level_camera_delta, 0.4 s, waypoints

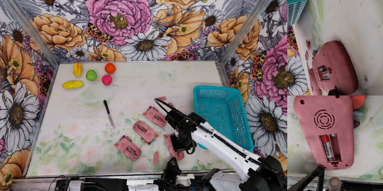R 179 753 126, 3 98 -19, 99 0 16, 9. L 157 812 81, 35 50 79, -24 87 -44, 0. Camera 843, 1 88 48, 100 -1 0

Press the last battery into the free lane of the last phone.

R501517503501487500491 L497518498496503506500
